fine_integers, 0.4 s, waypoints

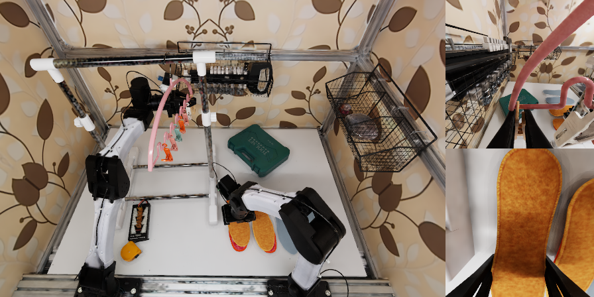R 246 -113 22, 14 4 -99, 18 -98 -1, 70. L 559 57 333, 8 -100 0, -100 -8 2, 14. Camera -120 -65 887, 64 1 -77, 1 -100 0
24628,-11275,2191,-30985,-2761,-2230,6984,55878,5692,33335,12809,-11545,12531,1361

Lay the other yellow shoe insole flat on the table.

24296,-11694,2178,-31134,-2873,-1997,6680,55861,5672,33358,12676,-11590,12530,726
